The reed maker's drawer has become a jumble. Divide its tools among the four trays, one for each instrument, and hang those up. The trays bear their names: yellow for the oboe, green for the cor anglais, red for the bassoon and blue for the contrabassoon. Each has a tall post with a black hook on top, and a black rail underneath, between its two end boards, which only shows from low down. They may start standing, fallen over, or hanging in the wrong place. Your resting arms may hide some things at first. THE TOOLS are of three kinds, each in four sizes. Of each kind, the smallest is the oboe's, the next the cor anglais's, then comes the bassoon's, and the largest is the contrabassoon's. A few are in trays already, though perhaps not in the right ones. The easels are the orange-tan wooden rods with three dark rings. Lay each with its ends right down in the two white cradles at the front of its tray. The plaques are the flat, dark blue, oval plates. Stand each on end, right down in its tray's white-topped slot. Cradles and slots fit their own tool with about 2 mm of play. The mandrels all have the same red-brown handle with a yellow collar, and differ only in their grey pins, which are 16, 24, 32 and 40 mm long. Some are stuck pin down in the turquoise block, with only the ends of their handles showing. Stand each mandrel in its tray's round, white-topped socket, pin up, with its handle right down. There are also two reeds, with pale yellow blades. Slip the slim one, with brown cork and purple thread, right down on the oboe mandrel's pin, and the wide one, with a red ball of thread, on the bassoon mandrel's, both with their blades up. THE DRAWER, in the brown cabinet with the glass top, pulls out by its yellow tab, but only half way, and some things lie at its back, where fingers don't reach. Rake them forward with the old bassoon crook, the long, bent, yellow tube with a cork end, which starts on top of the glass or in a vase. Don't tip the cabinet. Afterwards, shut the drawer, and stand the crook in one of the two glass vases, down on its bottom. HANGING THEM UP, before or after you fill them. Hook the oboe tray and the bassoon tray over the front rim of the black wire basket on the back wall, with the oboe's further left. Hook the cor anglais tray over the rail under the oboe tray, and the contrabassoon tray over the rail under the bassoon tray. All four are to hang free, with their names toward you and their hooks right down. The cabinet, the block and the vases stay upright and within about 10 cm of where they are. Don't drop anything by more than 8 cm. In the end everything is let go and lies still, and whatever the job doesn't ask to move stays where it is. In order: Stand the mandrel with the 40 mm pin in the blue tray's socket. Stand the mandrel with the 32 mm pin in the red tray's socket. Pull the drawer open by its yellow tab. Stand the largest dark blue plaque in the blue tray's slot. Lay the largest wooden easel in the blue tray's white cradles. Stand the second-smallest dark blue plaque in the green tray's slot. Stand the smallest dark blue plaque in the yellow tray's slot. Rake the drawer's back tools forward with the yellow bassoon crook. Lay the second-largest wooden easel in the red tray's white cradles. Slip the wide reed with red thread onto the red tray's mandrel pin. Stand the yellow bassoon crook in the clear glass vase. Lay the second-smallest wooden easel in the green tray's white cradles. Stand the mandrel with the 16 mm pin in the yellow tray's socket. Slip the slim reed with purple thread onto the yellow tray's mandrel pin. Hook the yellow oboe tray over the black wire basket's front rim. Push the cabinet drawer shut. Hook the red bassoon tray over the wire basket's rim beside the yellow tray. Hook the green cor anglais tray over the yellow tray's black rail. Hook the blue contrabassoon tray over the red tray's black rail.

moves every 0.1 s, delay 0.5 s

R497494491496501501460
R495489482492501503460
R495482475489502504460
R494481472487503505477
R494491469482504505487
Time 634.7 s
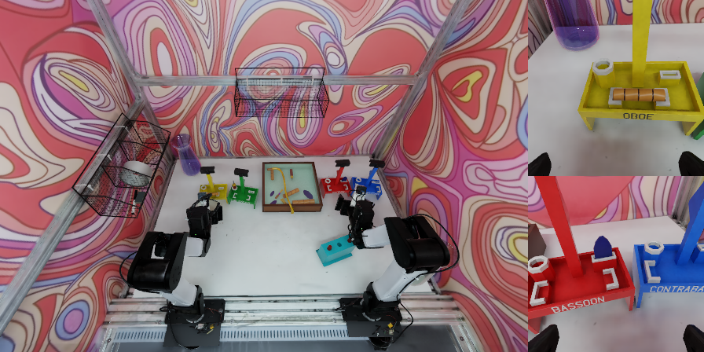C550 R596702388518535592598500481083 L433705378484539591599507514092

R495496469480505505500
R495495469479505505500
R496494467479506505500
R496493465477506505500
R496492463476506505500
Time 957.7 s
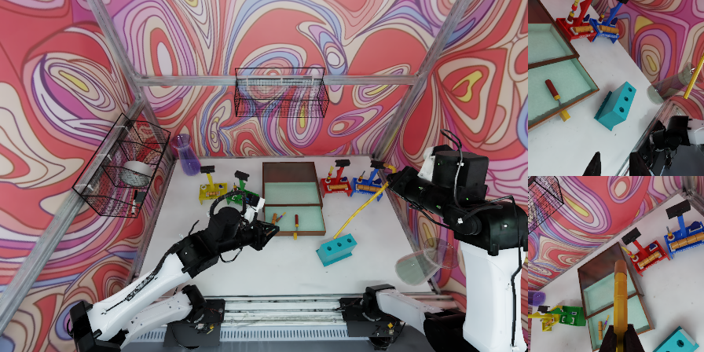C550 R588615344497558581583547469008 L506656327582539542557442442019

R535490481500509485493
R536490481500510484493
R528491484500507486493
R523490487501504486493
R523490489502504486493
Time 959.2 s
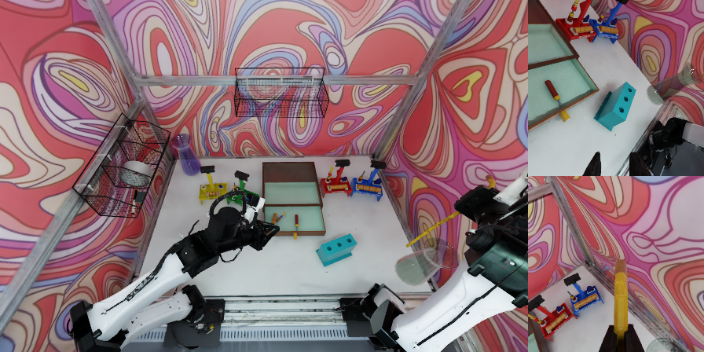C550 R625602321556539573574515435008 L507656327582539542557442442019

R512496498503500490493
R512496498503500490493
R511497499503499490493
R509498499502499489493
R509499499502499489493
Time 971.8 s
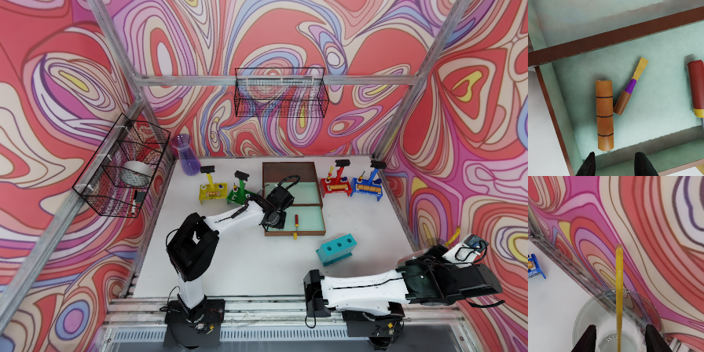C550 R634656309569540560566498425036 L508705358515592536596494474026

L494503501499499504500
L494504500499499504500
L495504499498499503500
L496503498
L498501499
hold
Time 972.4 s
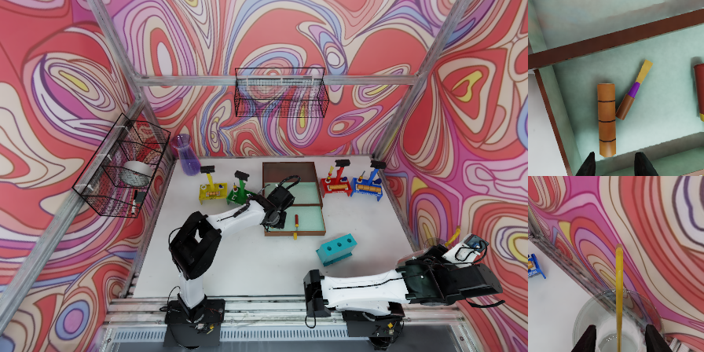C550 R634656309569540560566498425036 L507705359513592536597496475026

hold
hold
L502506503
L502512505
L502515506
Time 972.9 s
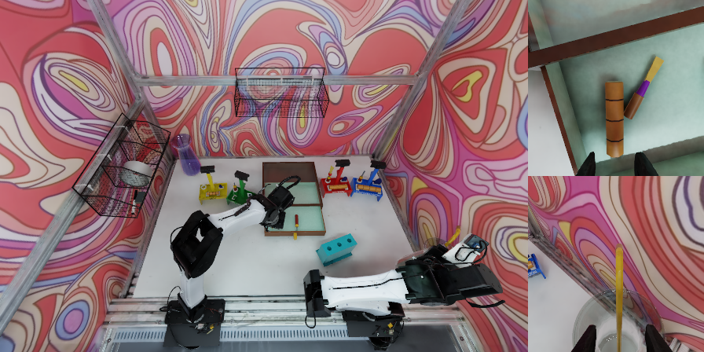C550 R634656309569540560566498425036 L506706359510593534597498476026

L503515507
L503512505
L503512504
L502513503
L501514502
L500515502
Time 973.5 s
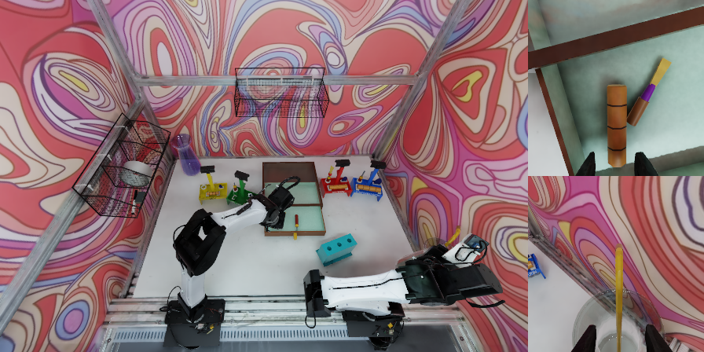C550 R634656309569540560566498425036 L506710360510594534597499477026

L500512500
L500509499
L500507498
L500506498
L500507497
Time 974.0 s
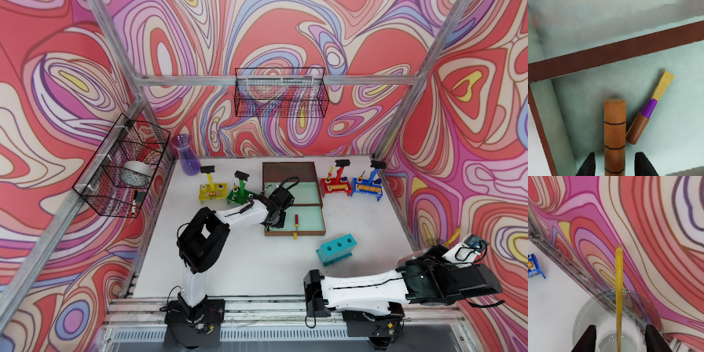C550 R634656309569540560566498425036 L507712362510593535597498477026

L500506497
L500504498
L500504498
L500504497
L500504496
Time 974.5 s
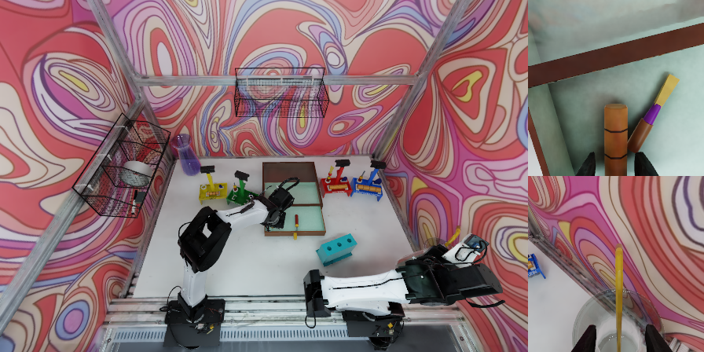C550 R634656309569540560566498425036 L507714362510593535597498477026

L500504496
L499504496
L499503495
L499503495
L499504495
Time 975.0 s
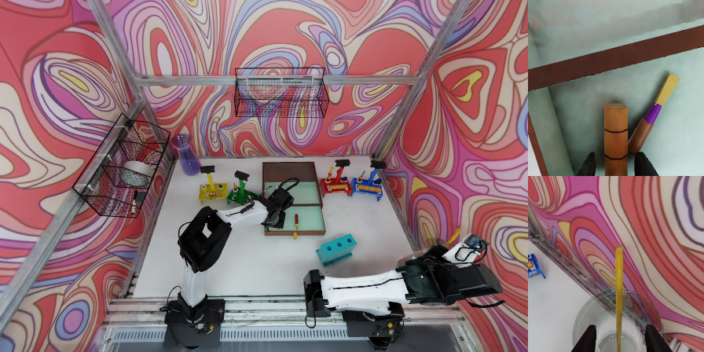C550 R634656309569540560566498425036 L507714363510593536597498476026

L499504495498501501483
L499504495498501501483
L497504495498501502491
L497504495498500502495
L497504495498500502495
L497504495498500502495
L497504495498500502505
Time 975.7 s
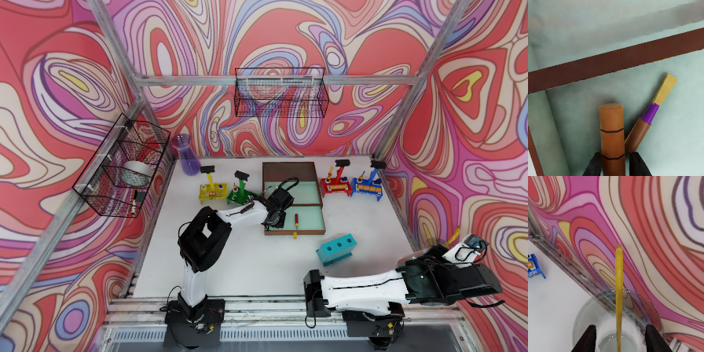C550 R634656309569540560566498425036 L508714363512592536597497476015

L497503496
L497503496
L498503497
L497503497
L497503497
L498503497
L498503497
L498503497
L497503497
L497503498
L498503497
L498503497
L498498497
L498494497
L498478497
L498462496
L493455502503494496500
L492449511509487490500
L492446519515482484500
L491444524519478481500
L491447528521476480500
L491450530522474480500
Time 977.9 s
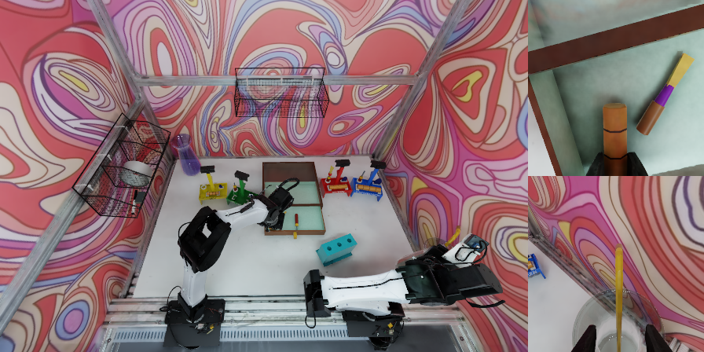C550 R634656309569540560566498425036 L504712359505596529597502476015

L493452531523474480500
L494451532524474479500
L493451533525474478500
L493451534525474478500
L492453534526474478500
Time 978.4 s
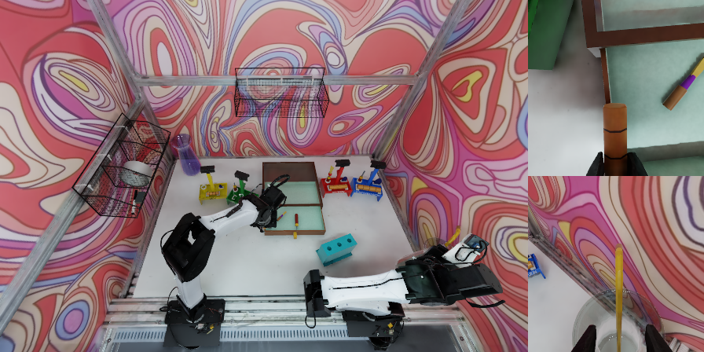C550 R634656309569540560566498425036 L496705358506593537600495497015

L492453534526474478500
L491455534526473478500
L491454535526473478500
L490455536527473478500
L489457536527473478500
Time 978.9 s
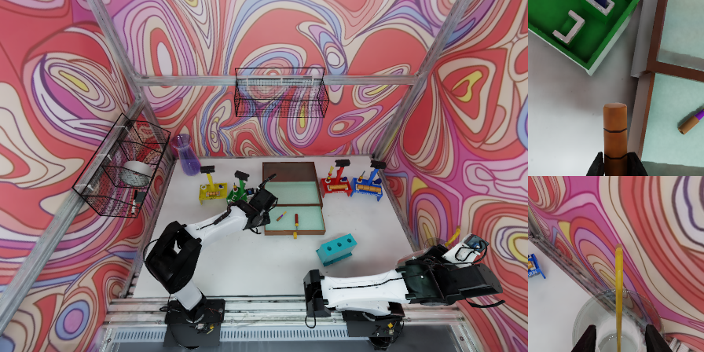C550 R634656309569540560566498425036 L489702361504586551595481525015

L488458537527473478500
L487457538528473478500
L486458539528473478500
L485459540528474478500
L485461542528474478500
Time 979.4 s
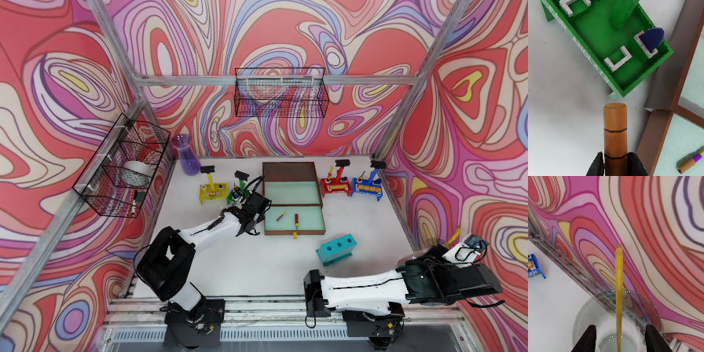C550 R634656309569540560566498425036 L482703364497578563581465547015

L484464543527474479500
L491466537524480483500
L496471535520487487500
L500474532517492490500
L501476533516494491500
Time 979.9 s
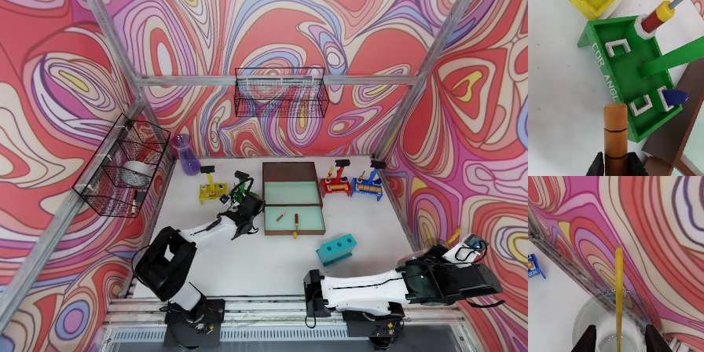C550 R634656309569540560566498425036 L474702371488568572559447560015

L502476531515495492500
L504472528515497492500
L505470527515497492500
L506471527515498492500
L506474527514498493500
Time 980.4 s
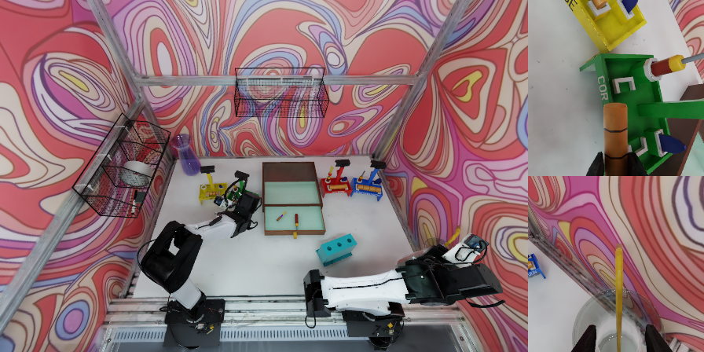C550 R634656309569540560566498425036 L471705377482564574549440563015

L506475526514499493500
L506473526514499493500
L508469525514499493500
L509468524514500493500
L509467524514500493500
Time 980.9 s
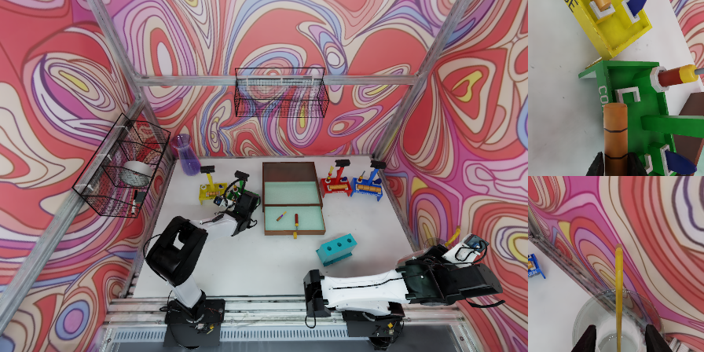C550 R634656309569540560566498425036 L470708379481564575547439564015

L509466524514500493500
L509466524514500493500
L509466524514500493500
L509467523514500493500
L509470520513500493500
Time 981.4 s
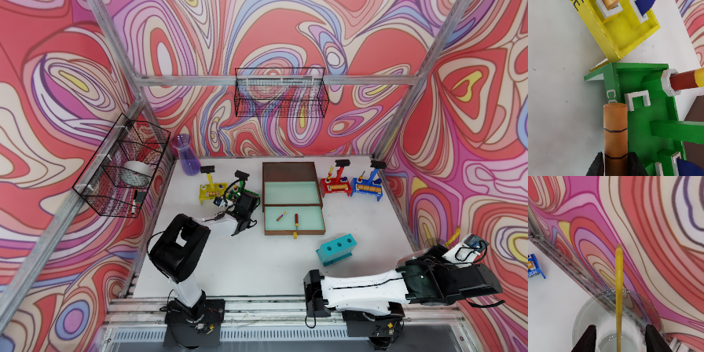C550 R634656309569540560566498425036 L470709380481564574547439564015

L508475515511500494500
L505483509507499496500
L503489504504499498500
L500495500
L498500497
L498502496
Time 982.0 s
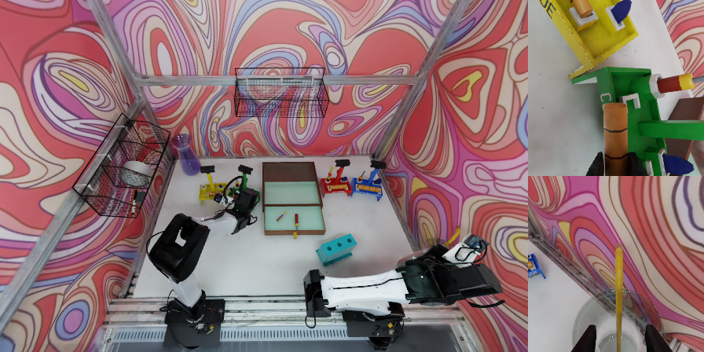C550 R634656309569540560566498425036 L471704385483558580544432559015

L498502496
L498503496
L497504496
L497504497
L498504497
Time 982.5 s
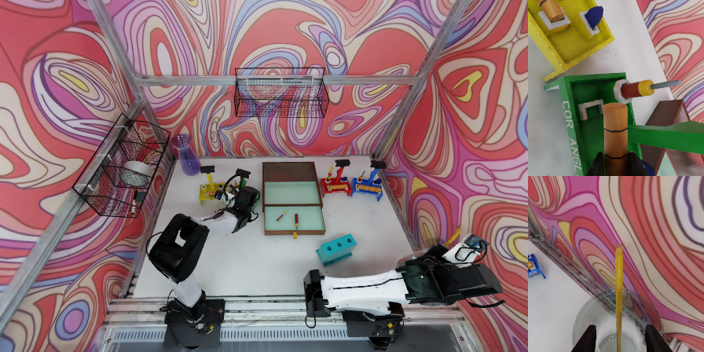C550 R634656309569540560566498425036 L473701387485554583542428555015

L499503498
L499503498
L499502499
L499502499
hold
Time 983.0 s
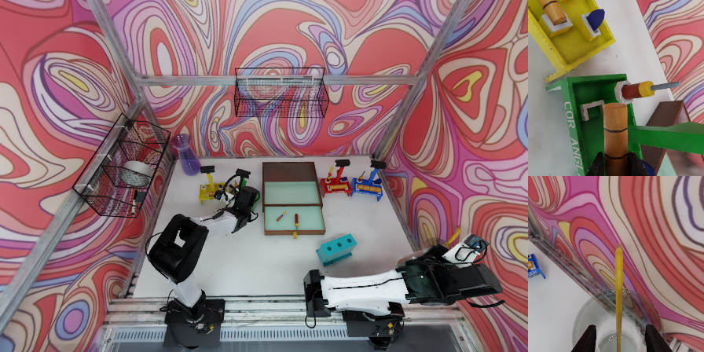C550 R634656309569540560566498425036 L472701386484555582542429556015

hold
hold
hold
hold
L502501502500499499500
L504502505
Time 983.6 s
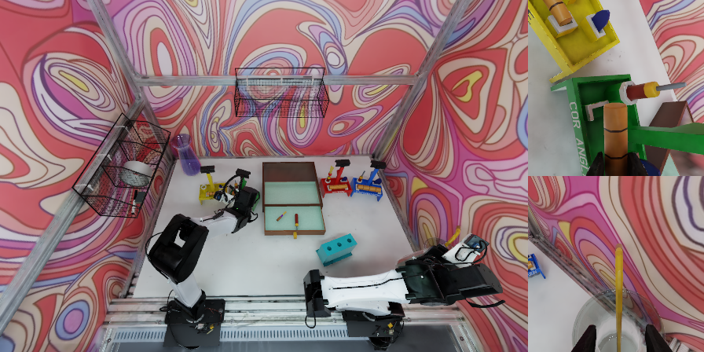C550 R634656309569540560566498425036 L472702386483556581542429557015

L505503507500497498500
L507504509499496498500
L508507510499496498500
L507508507498497499500
L505509504
L504507503
L504506503
L505506503
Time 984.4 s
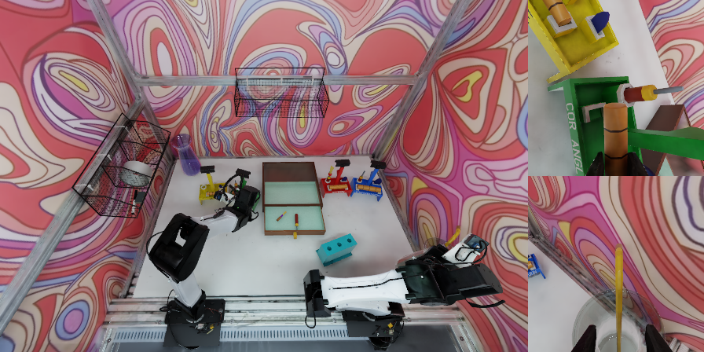C550 R634656309569540560566498425036 L472701388482555582538428557015

L505506503
L504505502
L502503501
hold
hold
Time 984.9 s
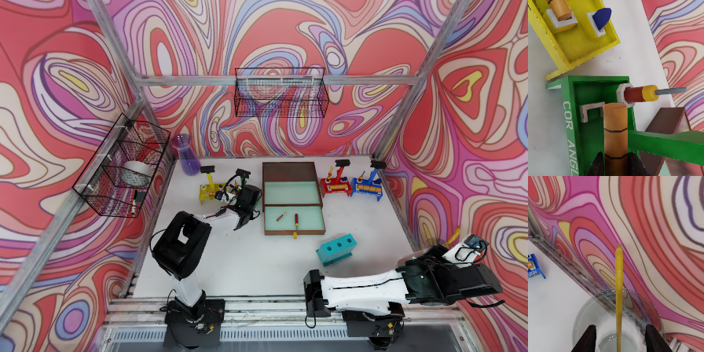C550 R634656309569540560566498425036 L473702388481556581537428559015

hold
hold
hold
L500503500
L501505500
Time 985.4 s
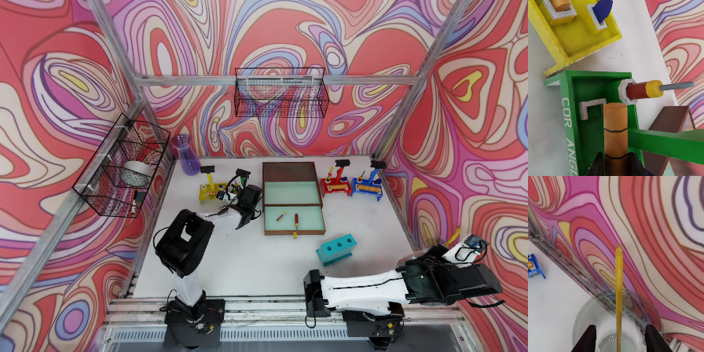C550 R634656309569540560566498425036 L474703389481557580537429559015

L500508500
L501508500
L500505501
L500503500
L499502499
L499502499
L499502499
L499502499
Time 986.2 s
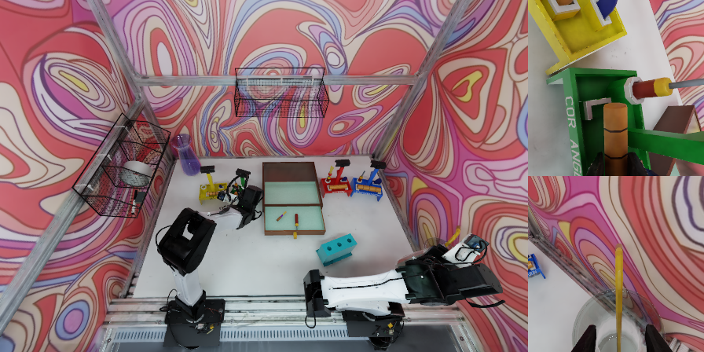C550 R634656309569540560566498425036 L474705389480557580538430560015

L499503498
L499503498
hold
hold
hold
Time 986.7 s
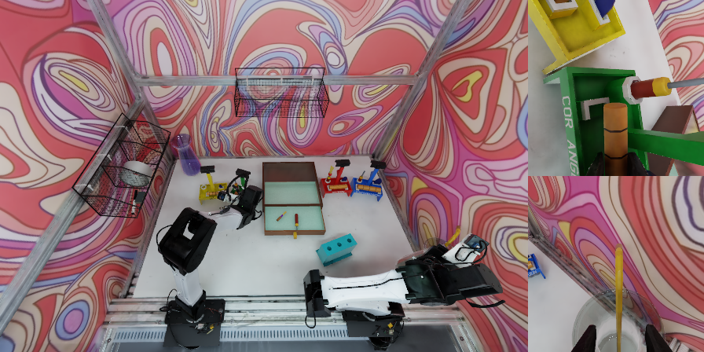C550 R634656309569540560566498425036 L474705389481557580537429559015

hold
hold
L502500499
L504500498
L506500497
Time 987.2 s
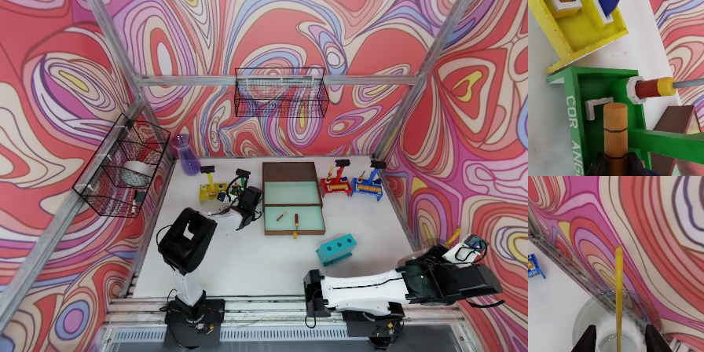C550 R634656309569540560566498425036 L474706389481557580537429559015

L507501497
L506501498
L506502498
L506502499
L505502499498502498500
L505503499496503494500
L504504500495503490500
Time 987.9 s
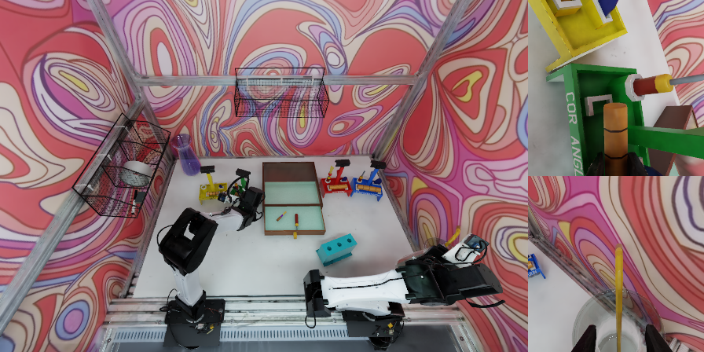C550 R634656309569540560566498425036 L474705388479555581537428559015

L503505500493503487500
L503505500492504484500
L504502500494504487500
L504501499495504491500
L504501498496503494500
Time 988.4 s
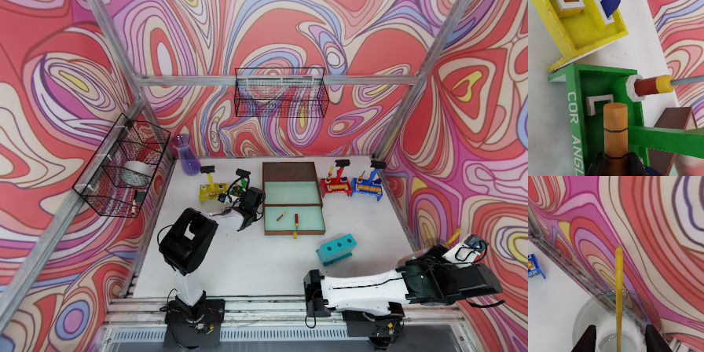C550 R634656309569540560566498425036 L474706388480557580534427560015

L504500498496503496500
L504500498496503496500
L504500498497504496500
L504500498497503497500
L504500498498503498500
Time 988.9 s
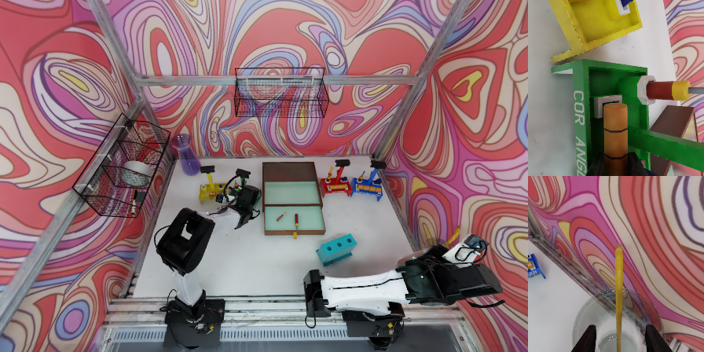C550 R634656309569540560566498425036 L474707389486561578527426562015

L503500498
L502500499
hold
hold
hold
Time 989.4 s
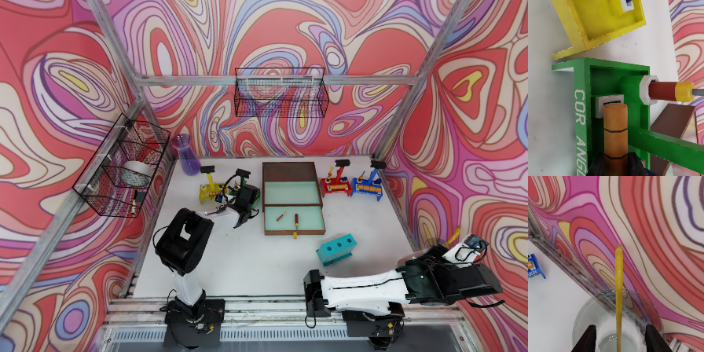C550 R634656309569540560566498425036 L474707389489563577526427563015

hold
hold
L500499500500500501514
L500499500500500501506
hold
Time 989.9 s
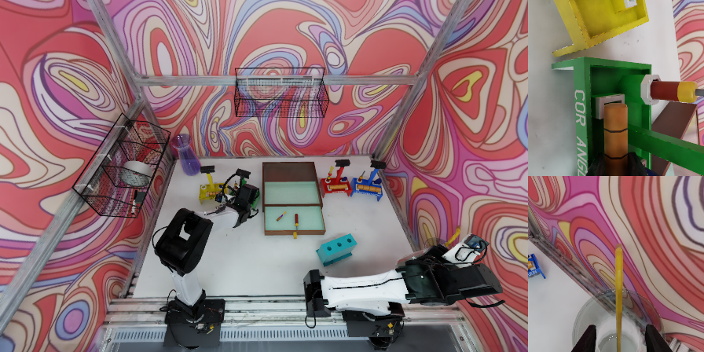C550 R634656309569540560566498425036 L475707388490564576525428564015

L497501499
L498500500
L498500500
L498500500
L499491496
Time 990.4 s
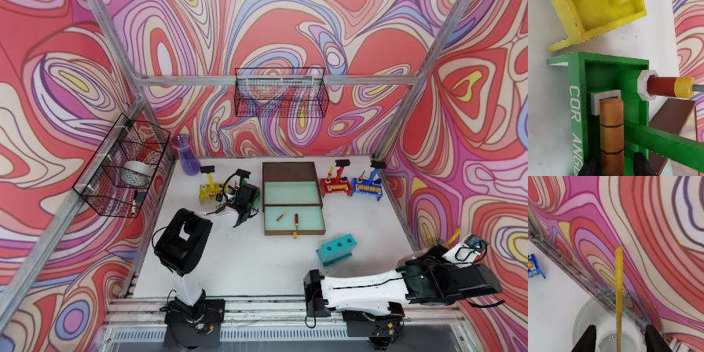C550 R634656309569540560566498425036 L476707388492565576525428564021

L500483491
L501473481
L499466475
L495473482502497499500
L491487490502495500500
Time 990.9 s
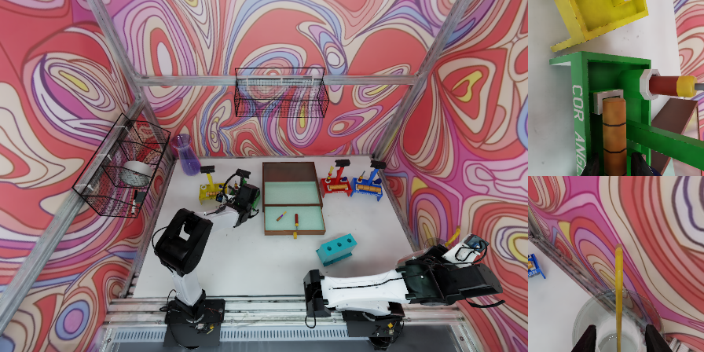C550 R634656309569540560566498425036 L476707388491565576526428564021

L490500497500495500500
L491504499500495501500
L493502501501495500500
L493500502502495500500
L494500502501496499500
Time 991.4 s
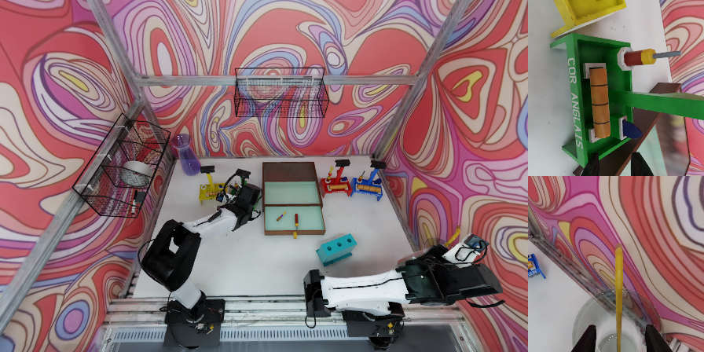C550 R634656309569540560566498425036 L479696381495564577528427562021

L496500502
L498499503
L499499502
L500499502
hold
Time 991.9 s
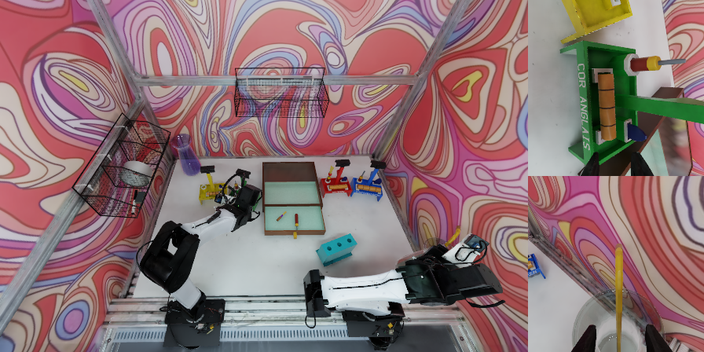C550 R634656309569540560566498425036 L477698380491565576527428564021

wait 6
R488502505497498501494
R476503509494496503494
R472503510494496503500
R479503501495502504500
R492506492495509505500
R498507489495512505500
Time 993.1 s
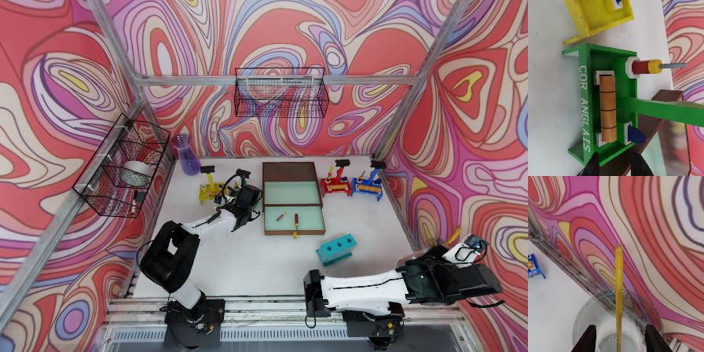C550 R632656310567541562569497427033 L477698380491564576526428564021

R501505488496513504500
R503504487497514503500
R506504487496515502500
R507504488496514502500
R508505489495514502500
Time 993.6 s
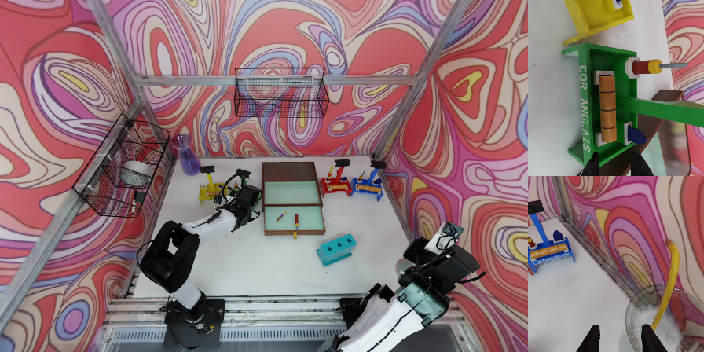C550 R620657317555547569580495440031 L477698380491564576526428564021

R508505489496514501500
R501504493495511501500
R497504496495508501500
R494505498493509501500
R492507499492509500500
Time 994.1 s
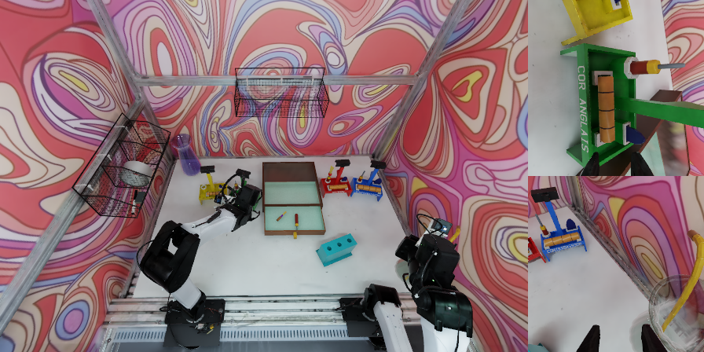C550 R616658318553552567580496440031 L477697380491564576526428564021

R485508503491506501500
R481509506491504501500
R479508508491503502500
R476509512491501503500
R473511514489498504500
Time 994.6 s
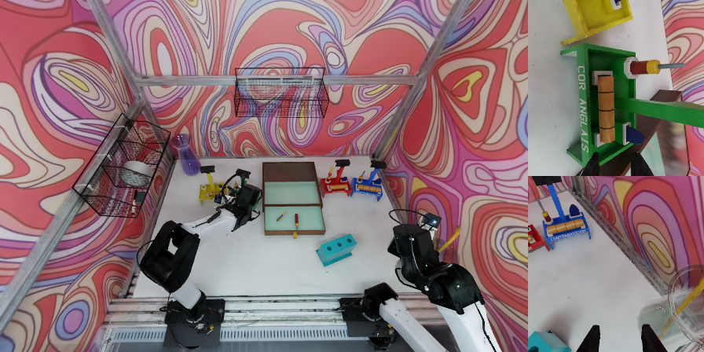C550 R609660322548560563582494443031 L477697380491564576526428564021

R469513516488496505500
R477508511492496505500
R475509513492495505500
R472512515491494505500
R467513519489493506500
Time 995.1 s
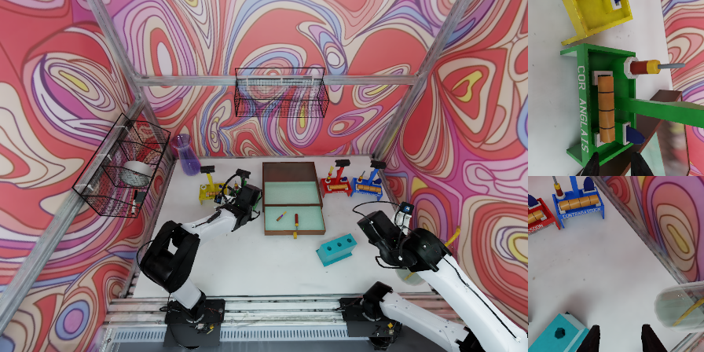C550 R596665329545572553583488446031 L477697380491564576526428564021

R475510514492494504500
R475512514492494504500
R474512514491493504500
R469514519489492505500
R476511515491493503500
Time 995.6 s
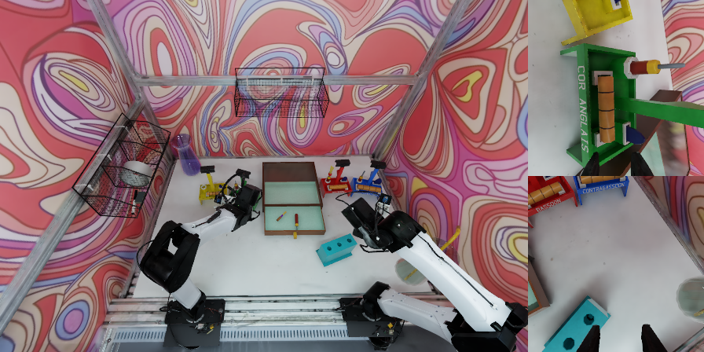C550 R585671336537581546587488452031 L477697380491564576526428564021

R476513514491493504500
R475513515491493504500
R470517520489492505500
R479514514491494503500
R479515513491494503500
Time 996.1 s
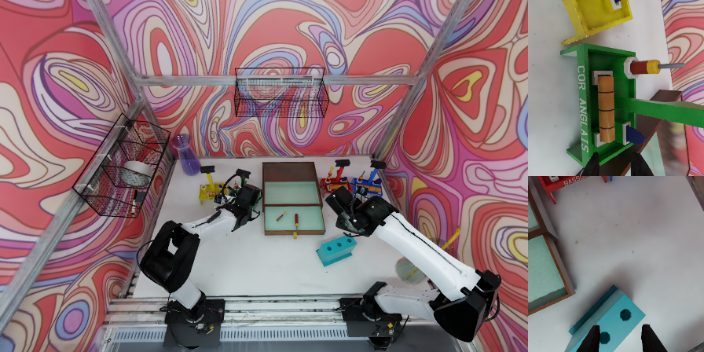C550 R574676343529587539591488460031 L477697380491564576526428564021

R477516514491493504500
R471520519489493504500
R479516513491494503500
R479517512491494503500
R478517513490494504500
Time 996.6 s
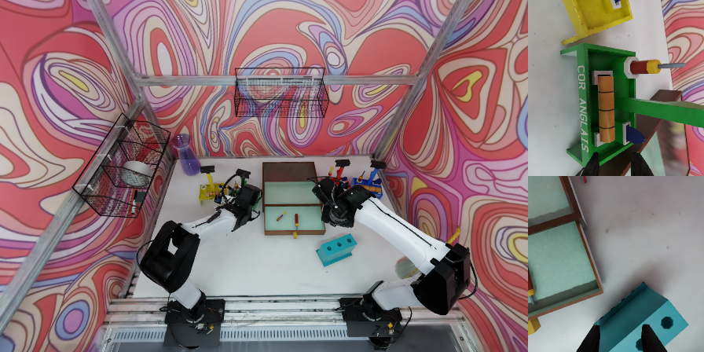C550 R564682350521593531594490468031 L477697380491564576526428564021

R473521518488493504500
R481519512490494503500
R481520509490494503500
R479520509490493503500
R475522514489493503500
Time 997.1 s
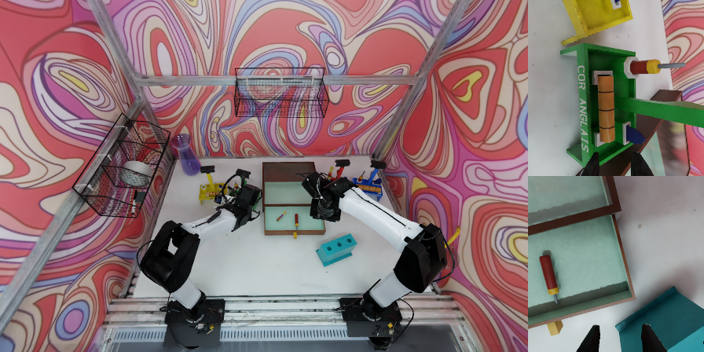C550 R554689357513597523597492476031 L477697380491564576526428564021

R482521509490494502500
R486518504490495502500
R489514502491495501500
R489513503492496501500
R493515500491496500500
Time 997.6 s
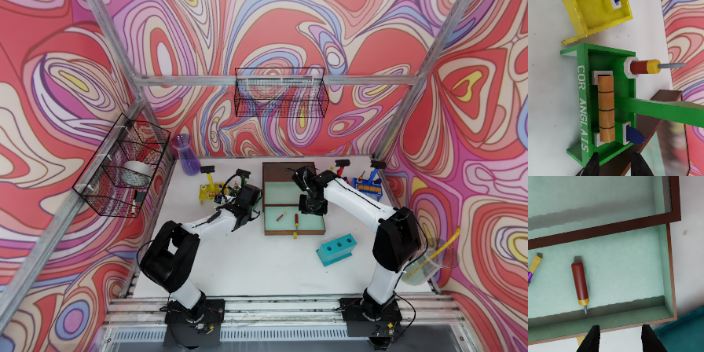C550 R543697365506599513599496484031 L477697380491564576526428564021

R496514496491497499500
R498511496492497498500
R500510496493497498500
R500509495493497498500
R501510494493498498500
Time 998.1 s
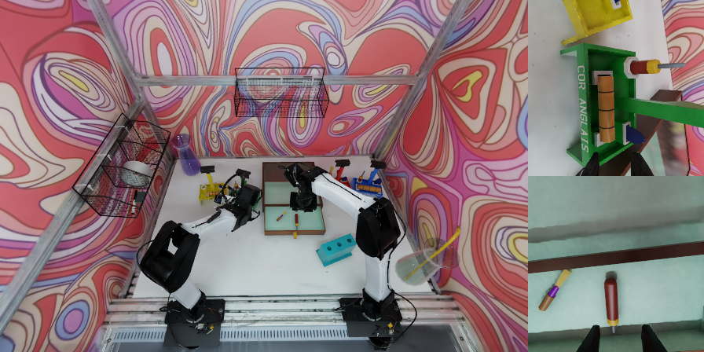C550 R535703370500600507599501489031 L477697380491564576526428564021

R500511495493498498500
R502509494493498497500
R504507493494498497500
R506505491494499497500
R507505491494499497500
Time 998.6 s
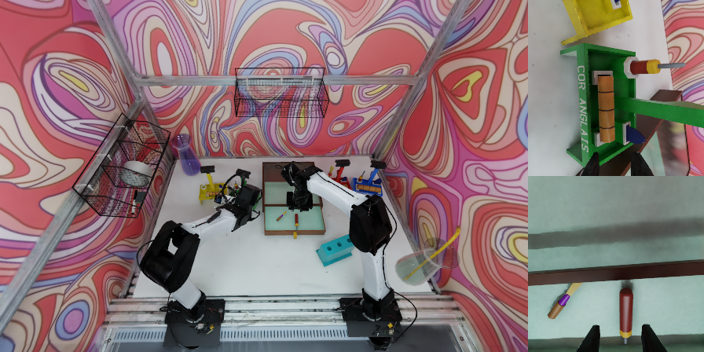C550 R532705371498600505600502491031 L477697380491564576526428564021

R507505491494499497500
R507505491495499497500
R506504493496500497500
R505503495497500498500
R503503497
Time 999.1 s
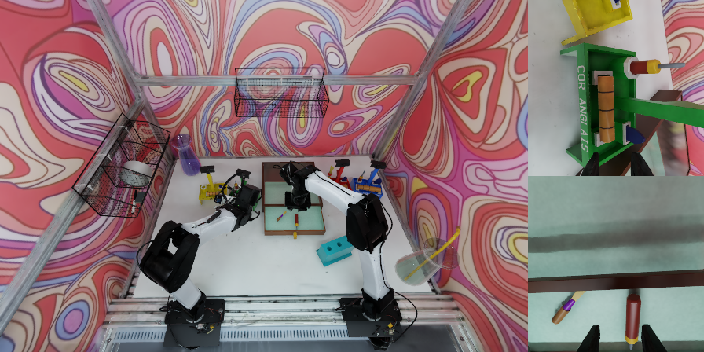C550 R531706372497600503600503492031 L477697380491564576526428564021

R502502499
hold
hold
hold
R501507501
